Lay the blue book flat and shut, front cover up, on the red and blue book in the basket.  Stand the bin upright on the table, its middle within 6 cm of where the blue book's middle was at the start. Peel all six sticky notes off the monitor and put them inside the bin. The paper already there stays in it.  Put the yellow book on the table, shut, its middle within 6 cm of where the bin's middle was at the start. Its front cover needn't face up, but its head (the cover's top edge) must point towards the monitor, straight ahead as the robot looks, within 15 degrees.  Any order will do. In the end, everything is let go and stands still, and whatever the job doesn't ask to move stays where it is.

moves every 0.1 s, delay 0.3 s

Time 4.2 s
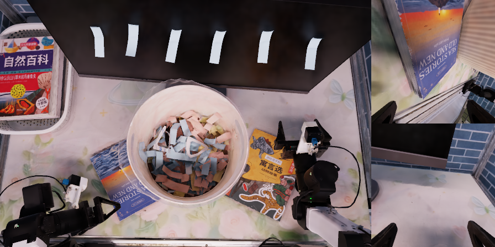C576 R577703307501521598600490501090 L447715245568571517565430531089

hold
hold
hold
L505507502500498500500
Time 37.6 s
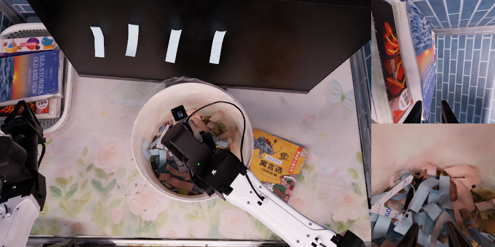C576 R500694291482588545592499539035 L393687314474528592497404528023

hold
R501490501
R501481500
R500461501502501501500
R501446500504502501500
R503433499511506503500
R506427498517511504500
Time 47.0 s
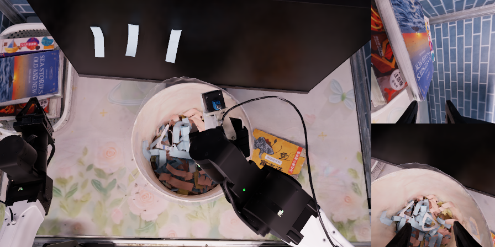C576 R514646293481566573597501524056 L405681315482528594511405530036

R563529485490480492515 L550460493489513540500
R555539481489475492508 L548460492489513541500
R541556475488469492508 L546459491490513541500
R529564473488465493500 L546462492490514542500
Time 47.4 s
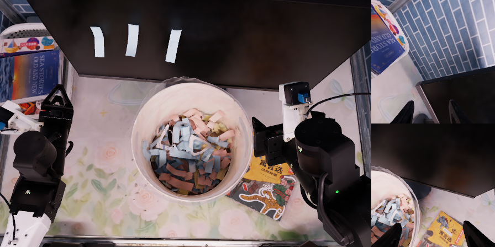C576 R546640293486565574598498520080 L427663315493524597546415524044

R517572471488463494500 L546468493488514542500
R512573471490463495500 L546469493488514543500
R510572471491463496500 L545469492489514543500
R512571471492464496500 L543470492490514542500
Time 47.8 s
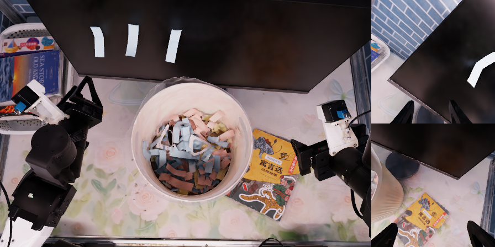C576 R567657285481576562593494535089 L446646313503526597577437515044

R514570472493466496500 L535476492490512539500
R515572472492466496500 L529482493491510536500
R515571473492468497500 L518491492492507530500
R516567476494469497500 L511496493493505524500
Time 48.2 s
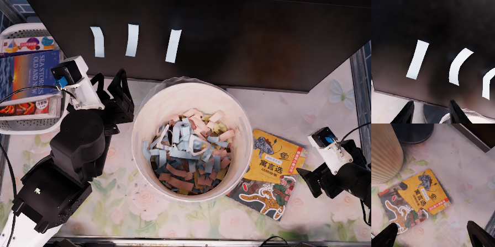C576 R575681276471584545580495560089 L465631312510532594595469501044

R513556480496473498500 L502502494494502517500
R512548483497476497500 L497503495496500511500
R509536486497481498500 L495504496497499508500
R507529488497485499500 L496502497499499505500
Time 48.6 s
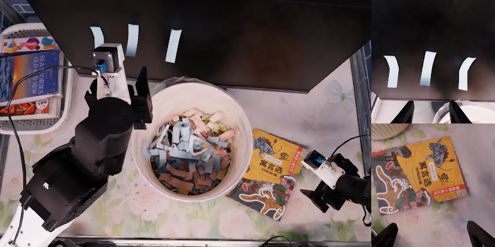C576 R582703267466590528562499579089 L474625311511539592599492492044

R502518491497490500500 L497500498500499504500
R498512492497494502500 L498499499500499503500
R495507492496497503500 L498499499
R493506491495498504500 L499498500
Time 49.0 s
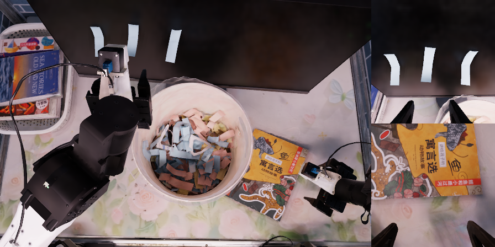C576 R586713264466591522548497588089 L474627310509542590600498491044

R492506491494499504500
R492506491494499505500
R493505491494500505500
R494503492495500504500
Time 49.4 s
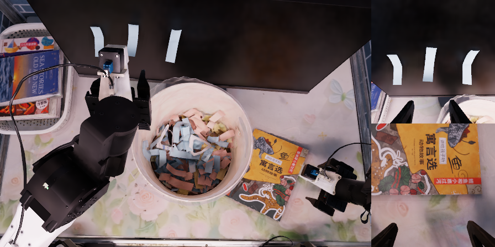C576 R587714264467592522544494589089 L473626310507542590600500492044

R494501494497500503500
R496499496
R498499498
hold
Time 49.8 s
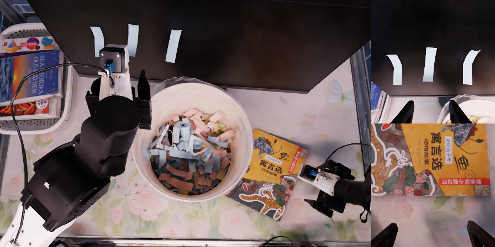C576 R586716263464592518544499590089 L473627310507542590600501492044

hold
R500499502
R500499502
R500499502
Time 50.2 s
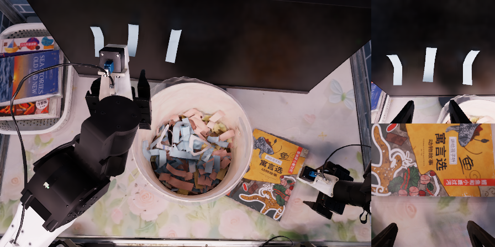C576 R586716261463592517544501590089 L473626310507542590600501492044

R500499502
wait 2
L500502507
L500504515499501500500
L500507525498501500500
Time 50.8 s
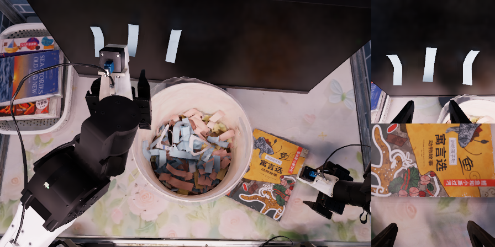C576 R585716262463591517544501590089 L473626310507542590600501492044

L500508532498501499500
L498508534498501499500
L499507533498502499500
L500503528
L501502524499502498500
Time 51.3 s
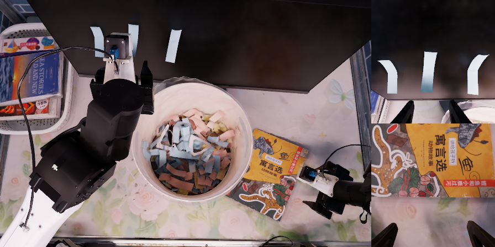C576 R585716262463591517544501590089 L474629317506545589600502493044

L501500514
L500499508
L498500503500501500495
L497499502500501500495
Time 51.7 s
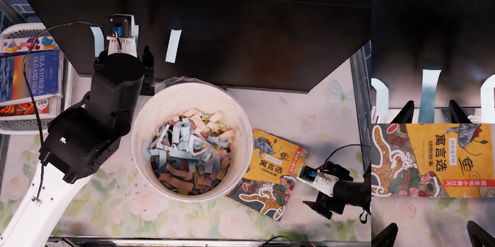C576 R585716262463591517544501590089 L474632325506547588600501492044

L497499502500501500492
L497500502500501500492
L497499502500500500492
L498499501500500500492
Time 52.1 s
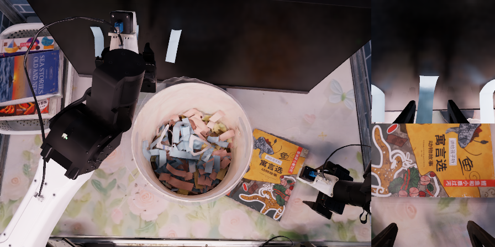C576 R585716262463591517544501590089 L475631326507547588600501491039

L499499500500500499492
L500500500500500500492
L500501500500500500492
L500500500500500500492
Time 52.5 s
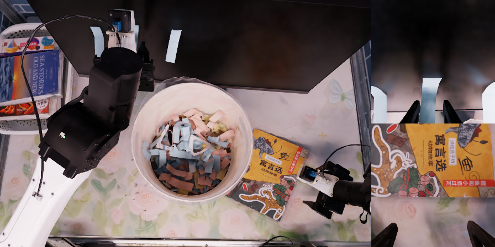C576 R585716262463591517544501590089 L474631327507547588600501491027

L501500500500500500492
L502500499500500500492
L502500499500500500493
L501500499500500500495
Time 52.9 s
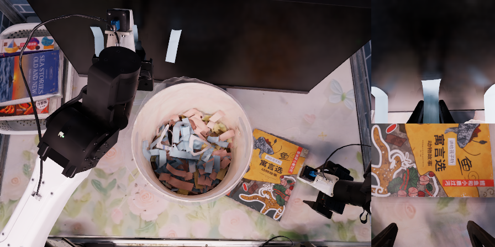C576 R585716262463591517544501590089 L474631327507547588600501492017

L500500500500500500506
hold
hold
hold
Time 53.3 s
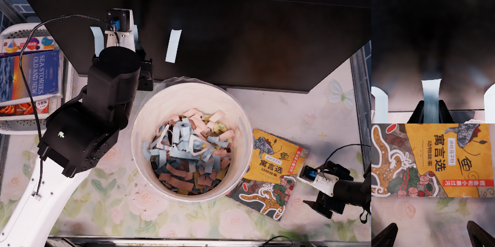C576 R586716262463591517544501590089 L474631327507547588600501492016

hold
L500497493
L499494485
L502493473499500500500
L506491460498500500500
L520501450494501500500
L531514448491501501500
L540528450488500502500
L543534453486499502500
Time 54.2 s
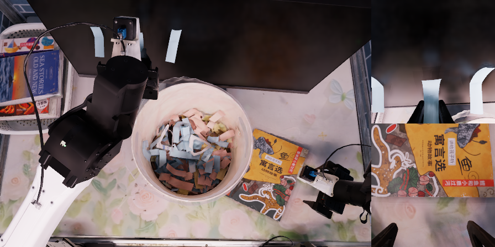C576 R586716262463591517544501590089 L478630321510548587599501488017

L541543458484499503500
L539551461483499505500
L529564467480501507500
L521570473479503507500
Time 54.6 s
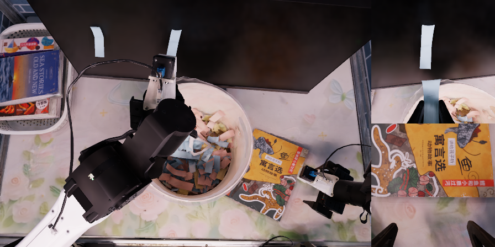C576 R586716262463591517544501590089 L494636304516557581598499481017

L509579483477506507500
L503586488476508507500
L501582493478509505500
L501572497483508502500
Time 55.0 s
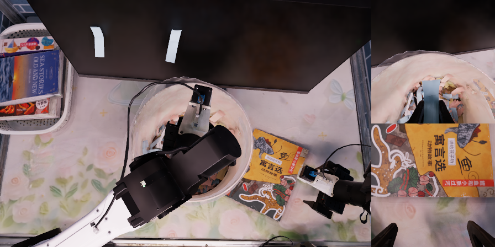C576 R586716262463591517544501590089 L505653293516571568597501476017

L504558499489507499500
L505550499494505498500
L505535501498503497500
L503525502500502497500
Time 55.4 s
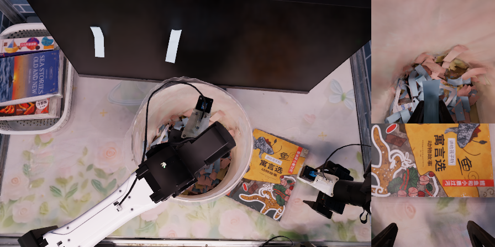C576 R586716262463591517544501590089 L504679291513586549595504469017

L502511503
L499504503
L497500502
L495501501
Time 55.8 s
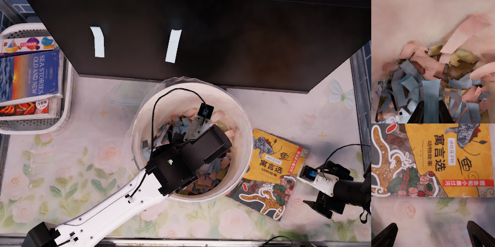C576 R586716262463591517544501590089 L506692290515588545594501465017

L494501499500499501520
L493502499500499501520
L494501499500499501513
L495499499
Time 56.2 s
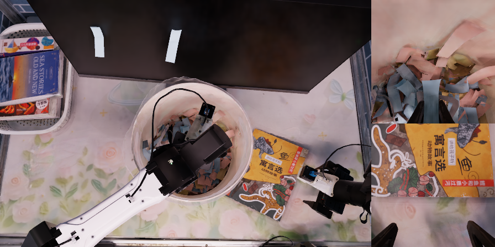C576 R586716262463591517544501590089 L507692291518587546594500465020

L497495500
L498495500
L498496500
hold
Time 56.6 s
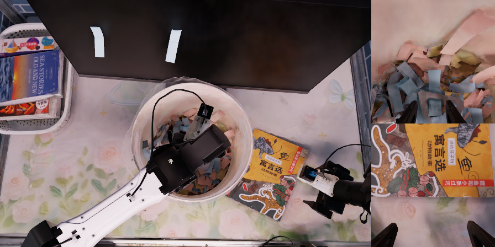C576 R586716262463591517544501590089 L506693290516588545594501465035

hold
L499502500
hold
L499493500
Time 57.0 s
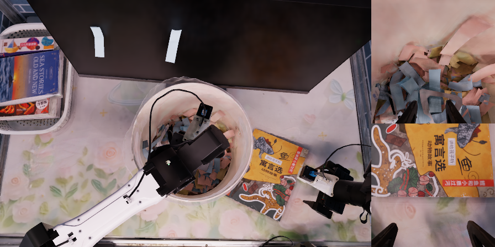C576 R586716262463591517544501590089 L505692290517587546594500465035

L499483501
L500463501501499500500
L501444502504498499500
L501431502510494498500
L497430499514490499500
L488431500517487499500
L483430501520486498500
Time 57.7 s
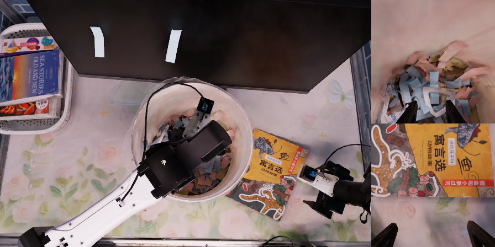C576 R586716262463591517544501590089 L506679292519585550594499466035

L463440512520486499500
L447445520520487498500
L436456525517491498505
L430466533516493499505
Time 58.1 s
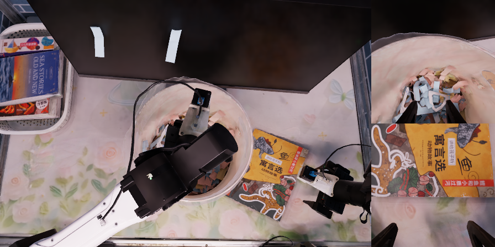C576 R586716262463591517544501590089 L504658293516574566597500476035

L434474536515496500506
L442477536514499500500
L451479536513502499500
L456478535513504498500
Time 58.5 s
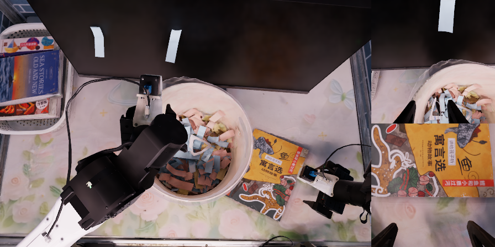C576 R586716262463591517544501590089 L481645301508562578599501490040

L470481537511506498500
L483485539510508498500
L501491540507509498500
L512498542504509499500
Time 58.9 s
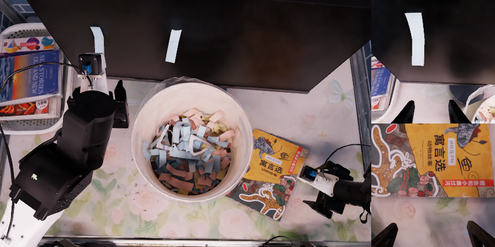C576 R586716262463591517544501590089 L458641312500553585600502498043

L519503539502508499500
L518500535503507498500
L514494522504505498500
L511489515505504497500
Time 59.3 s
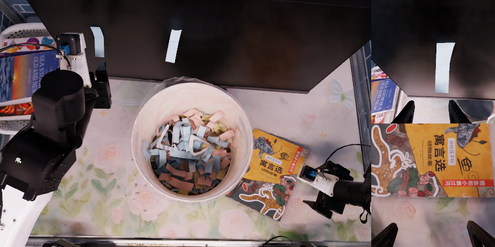C576 R586716262463591517544501590089 L452639322502549587600502496043

L510488511505504497495
L510490511504504498495
L510492510503504498492
L509492510503504498492
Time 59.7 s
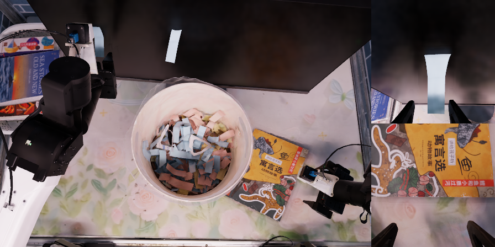C576 R586716262463591517544501590089 L454641326504550587600502494042

L508495508502503498492
L505499506501502499492
L503500503500501500492
L501500501500500500492
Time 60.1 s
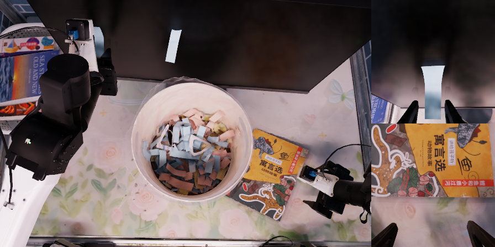C576 R586716262463591517544501590089 L455639328506548588600501493032

L500499500501500500492
L500499500500500500492
L501500499500500500492
L502500499500500500493
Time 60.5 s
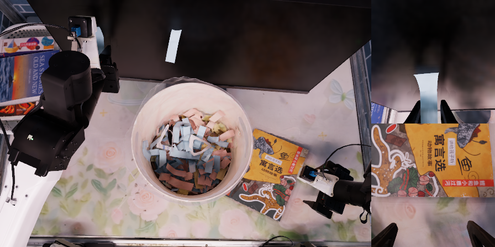C576 R586716262463591517544501590089 L456639329507547588600500491020

L502500499500500500495
L501499499500500500495
L500500500500500500506
hold
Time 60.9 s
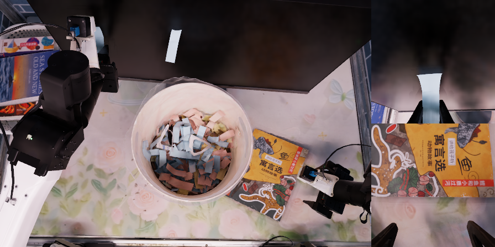C576 R586716262463591517544501590089 L456639329507547588600501492016

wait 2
L500496491
L499493483
L507491470499500500500
L515489457498501500500
L535498449494501501500
L547509449490500501500
L557520453486499502500
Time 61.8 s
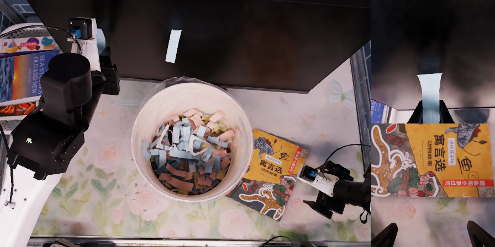C576 R586716262463591517544501590089 L458637326509547588599500490016

L558527457485497504500
L556534460483495506500
L554538460483495507500
L544549462481497508500
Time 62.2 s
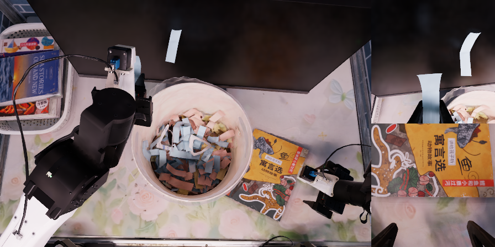C576 R586716262463591517544501590089 L479635310518551584598498481016

L536560465479499509500
L517576475476502511500
L507586483474506511500
L497591488474508510500
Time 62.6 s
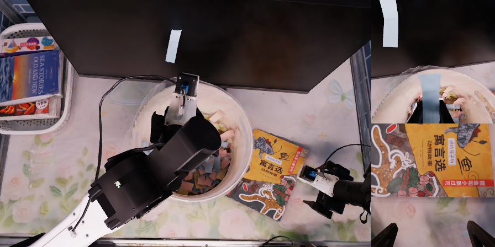C576 R586716262463591517544501590089 L502644297520563575597497476016

L495591492476509509500
L497577495484507505500
L500565496490505502500
L501549497495503501500
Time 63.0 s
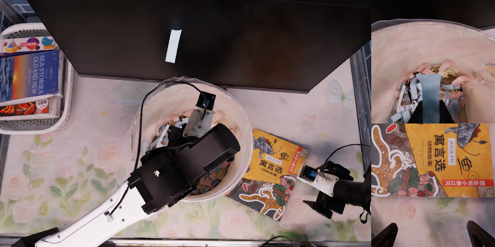C576 R586716262463591517544501590089 L506668292517581557596501471016

L500534500
L499517502
L496510501
L493507500
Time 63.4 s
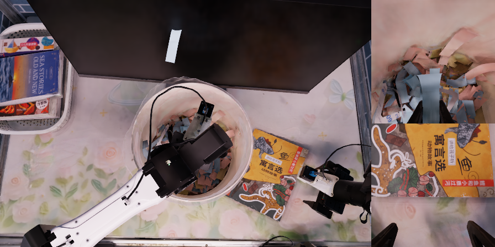C576 R586716262463591517544501590089 L506688290516587546594501466016

L491508498498500503500
L489509497498500504520
L489510496497500504520
L490507497498499504513
